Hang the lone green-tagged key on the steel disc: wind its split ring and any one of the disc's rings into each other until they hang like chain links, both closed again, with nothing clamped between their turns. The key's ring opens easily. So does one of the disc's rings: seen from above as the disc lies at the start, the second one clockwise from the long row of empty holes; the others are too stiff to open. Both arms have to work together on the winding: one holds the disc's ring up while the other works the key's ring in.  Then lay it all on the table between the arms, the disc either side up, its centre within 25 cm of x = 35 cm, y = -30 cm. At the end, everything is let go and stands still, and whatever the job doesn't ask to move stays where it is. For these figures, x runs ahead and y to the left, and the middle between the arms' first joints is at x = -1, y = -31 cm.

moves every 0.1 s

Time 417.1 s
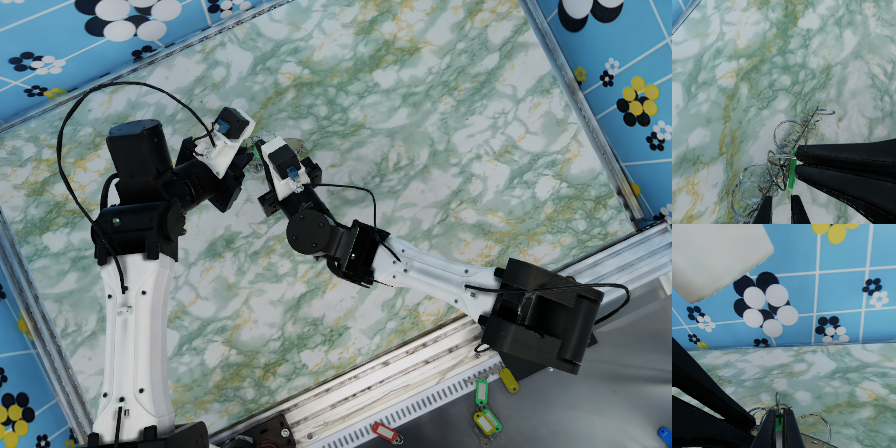C587 R468662289443515581582516555003 L463666285548572550575497433010

L501499504
L501496503
L501495503
L501495503
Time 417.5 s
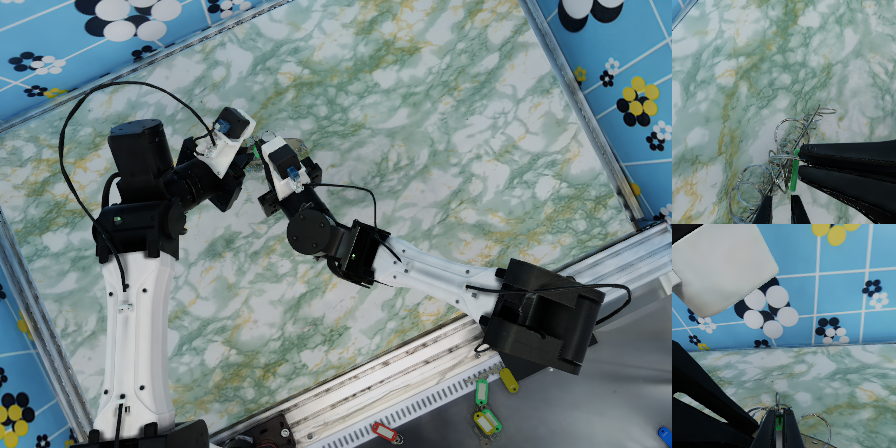C587 R469661289443515581582517555003 L463667286548572550575496434010

L501495503
L501495503
L500495502
L500495502
L499496502
L499496502
L499497502
L500498501
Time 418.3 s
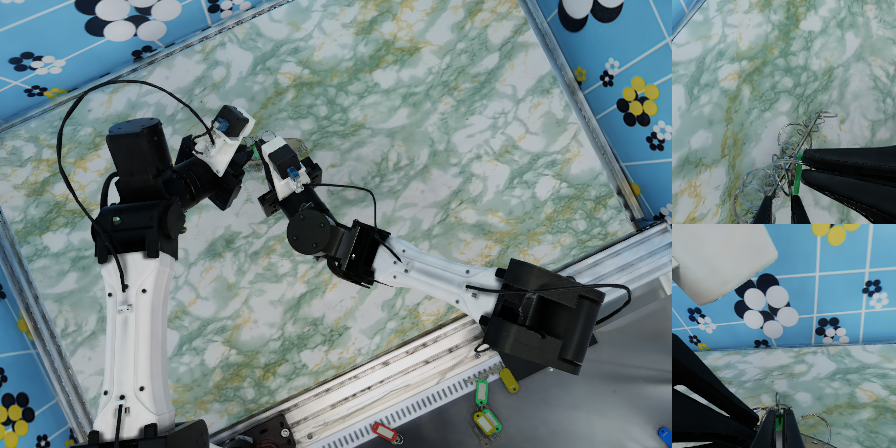C587 R469661289443515581582517555003 L463666286548572551575497434010

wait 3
L500500499
L501499498
L502500498
L502500498
L502501499
L503501500
L503501499
L503501499
L503501499
L503501499
L503501499
L503501499
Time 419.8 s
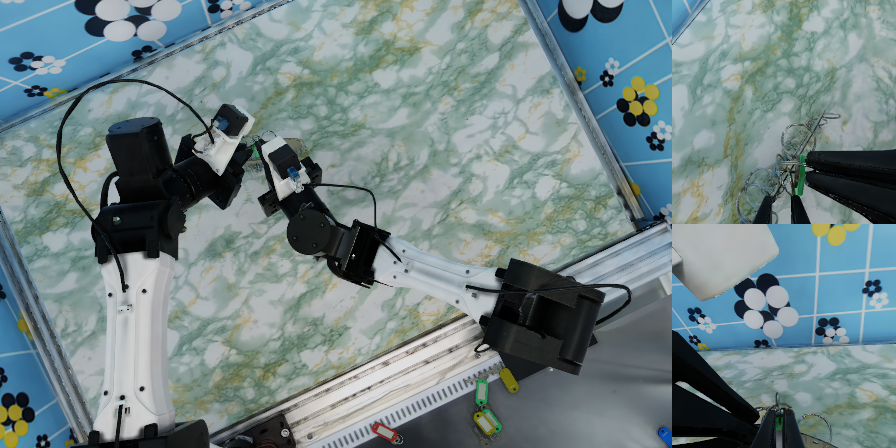C587 R469661289443515581582517555003 L463665287547572551575498434010

L502502499
L502502499
L501502498
L501502498
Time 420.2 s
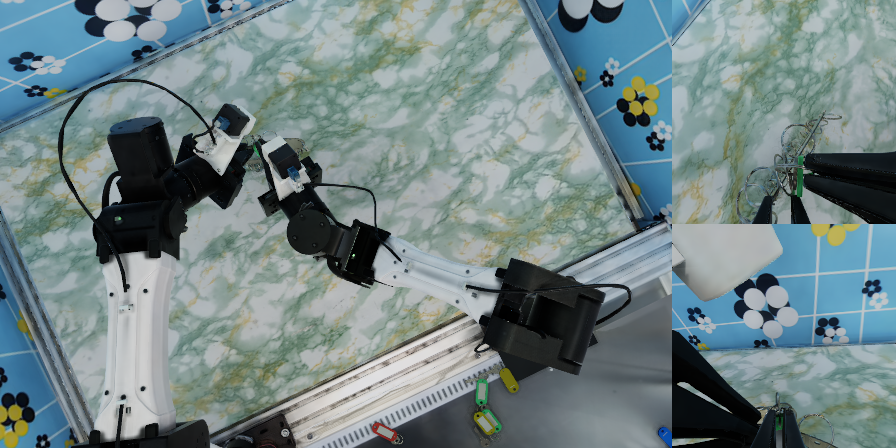C587 R469661289443515581582517554003 L463666287547572551575498434010

L501501498
hold
hold
hold
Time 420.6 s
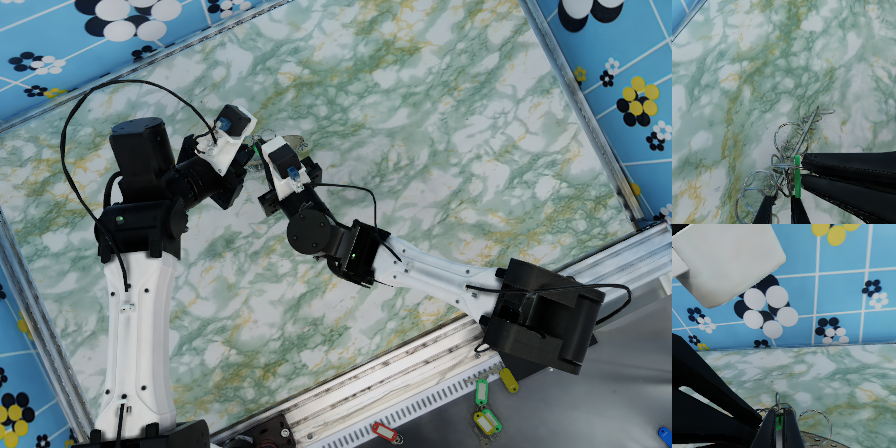C587 R469661289443515581582517554003 L463666287547572551575498434010

hold
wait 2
L499499498
L498498496
L499498496
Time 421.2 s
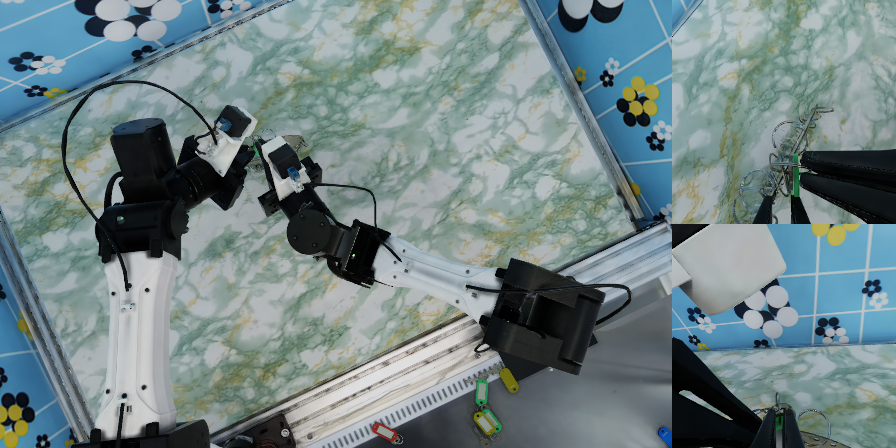C587 R469661289443515581582517554003 L464667286547572550575497434010

L500496496
L500494499
L501493500
L501492501
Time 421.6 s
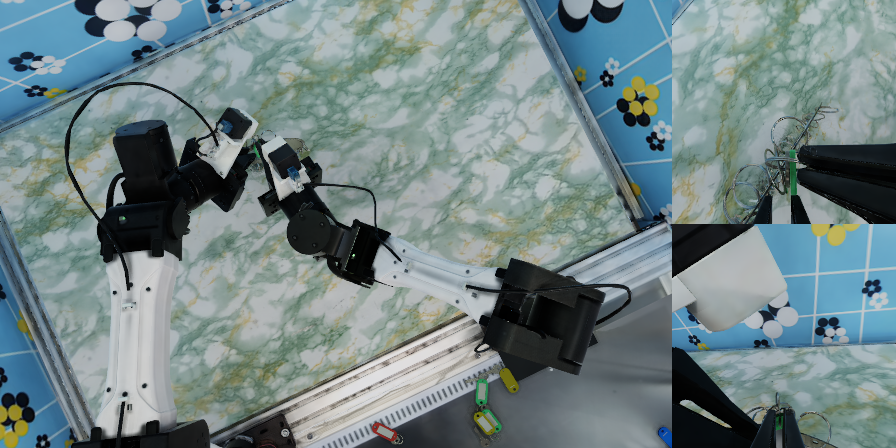C587 R469661289443515581582517554003 L464668286547573550575496434010

L501492502
L501492502
L501492502
L501492502
L501492502
L501492502
L500492502
L500492502
L500492502
L500492502
L500493502
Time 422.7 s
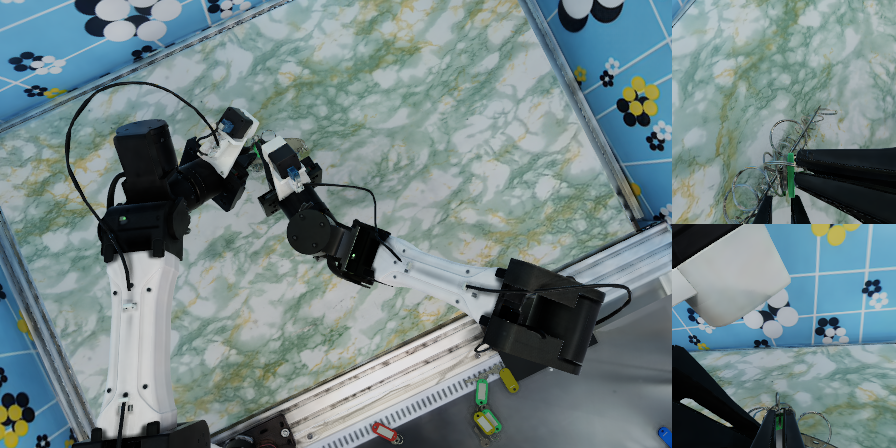C587 R469661289443515581582517554003 L464667286547572550575497434010

L500495501
L500497500
hold
hold
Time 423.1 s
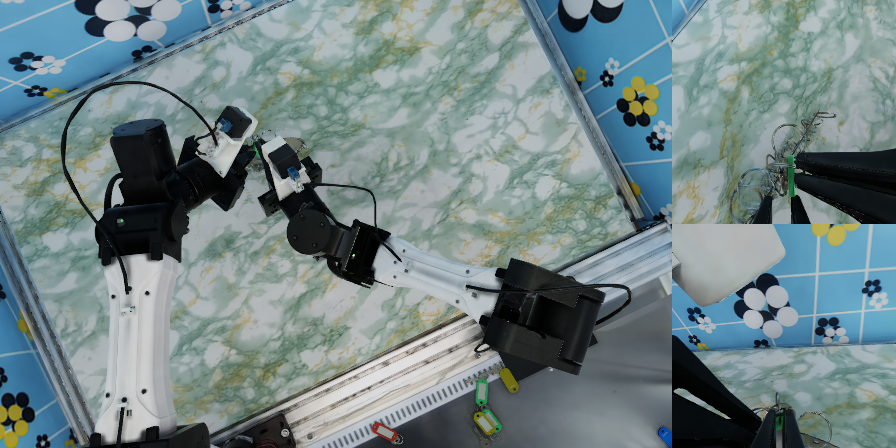C587 R469661289443515581582517554003 L464666286547572551575498434010

L500502500
L500502500
L500502500
L500502500
L500502500
L500502500
L500502500
L500502501
L501503501
L501503502
L501503503
L501503503
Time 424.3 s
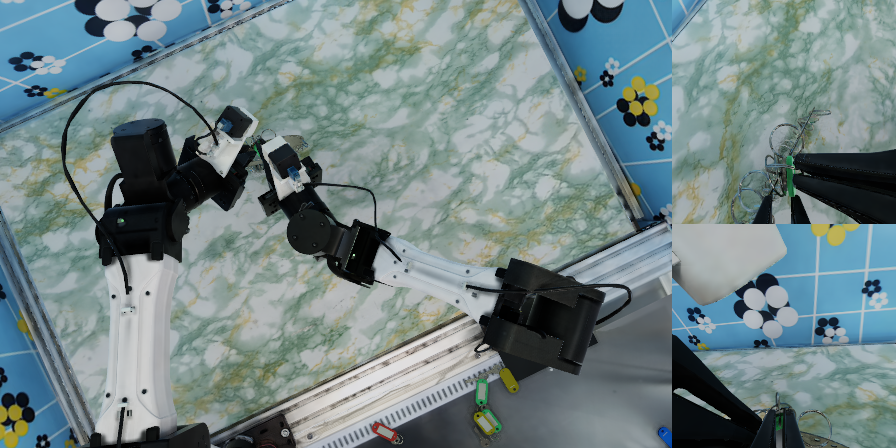C587 R469661289443515581582517554003 L464665286547572551575498434010

L501503503
L500505502
L500506502
L500506501
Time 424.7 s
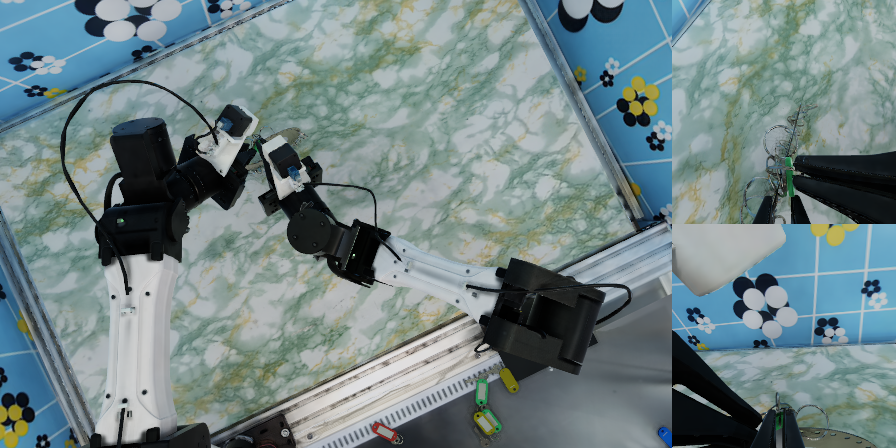C587 R469661289443515581582517554003 L464665286547571552575498434010

L500506501
L500506501
L500506501
L500506501
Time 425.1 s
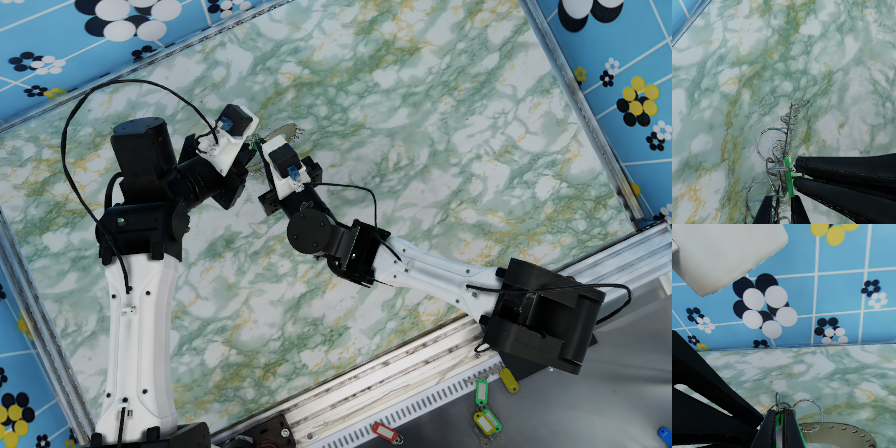C587 R469661289444515581582516554003 L464665287547571552575498434010

L500506500
L500504500
hold
hold
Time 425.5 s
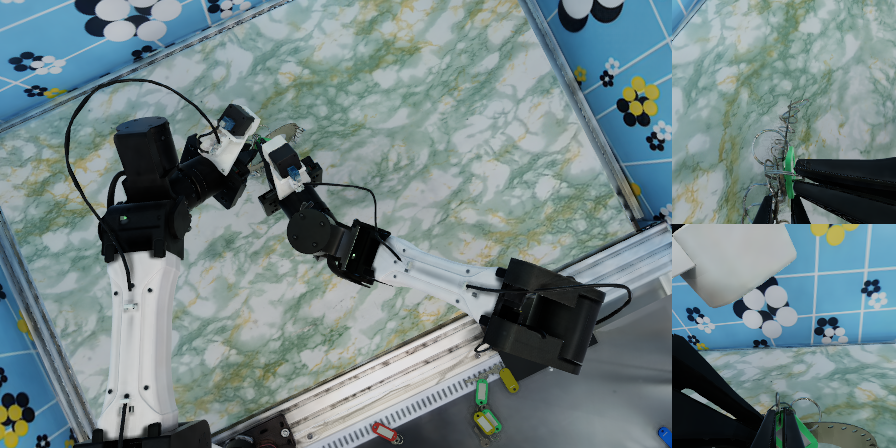C587 R469661289444515581582516554003 L465666287547572551575498434010

hold
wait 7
L499501499500500500490
L499501499500500500490
hold
